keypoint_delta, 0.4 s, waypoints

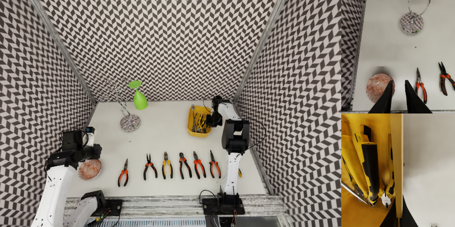R 259 827 568, -10 99 8, 97 12 -19, 3. L -383 689 336, -1 83 56, 100 0 1, 23. Camera 869, -1 77 64, 100 1 0

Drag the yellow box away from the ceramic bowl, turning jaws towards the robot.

R509488528487496501479497509 L500500500505500500496500499
